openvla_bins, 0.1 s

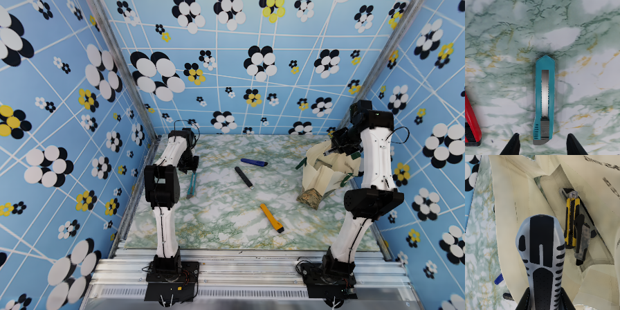R 436 -26 802, 1 33 95, 42 86 -30, 21. L -213 84 961, 0 64 77, 100 1 -1, 39. Camera 885, 0 -64 -77

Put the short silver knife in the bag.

131 129 131 127 130 131 26 128 128 128 128 128 128 112
